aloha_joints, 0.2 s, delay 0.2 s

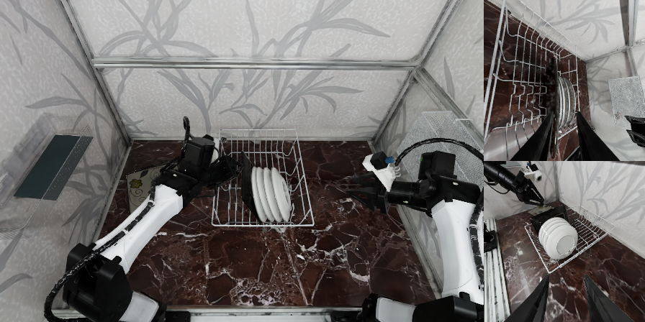R joints -18 71 75 -67 -56 -58, 283 -250 295, 49 72 -49, 82 -57 -1, 48. L joints -25 84 72 -22 17 -48, 377 75 254, 59 -59 -54, -3 -69 72, 34. Camera -117 65 882, 64 -1 -77, 0 -100 1
[-0.438, 1.467, 1.253, -0.385, 0.291, -0.843, 0.36, -0.314, 1.247, 1.311, -1.162, -0.985, -1.008, 0.51]

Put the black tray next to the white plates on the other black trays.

[-0.448, 1.477, 1.260, -0.461, 0.295, -0.845, 0.36, -0.314, 1.247, 1.311, -1.162, -0.985, -1.008, 0.50]
